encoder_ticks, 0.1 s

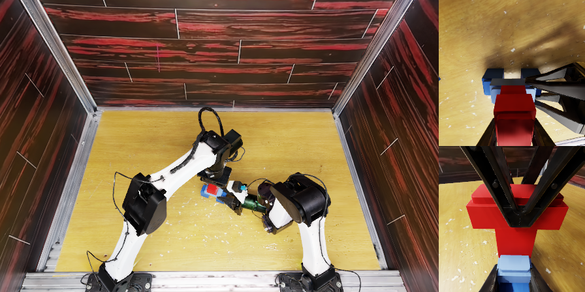R joints 27 125 29 83 -40 -8, 300 -21 48, 34 92 -20, 94 -35 -1, 31. L joints -44 128 118 -80 1 -22, 313 6 114, -1 2 -100, -36 -93 -1, 31. Camera -82 14 970, 54 -3 -84, -1 -100 3
2359,3465,2374,2993,1587,1959,31,1548,3508,3396,1134,2057,1793,31

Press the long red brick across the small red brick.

2359,3465,2374,2993,1587,1959,0,1547,3505,3384,1141,2056,1798,46
